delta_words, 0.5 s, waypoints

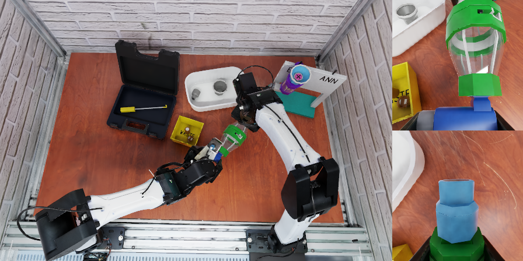R 186 797 330, 11 97 22, 79 4 -62, 44. L 53 807 201, 45 64 62, 79 3 -61, 70. Camera 911, 1 94 34, 100 -1 0

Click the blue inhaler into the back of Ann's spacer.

R right 2 tipnear 1 ccw 1 close 44 L right 10 up 2 away 10 cw 1 close 41
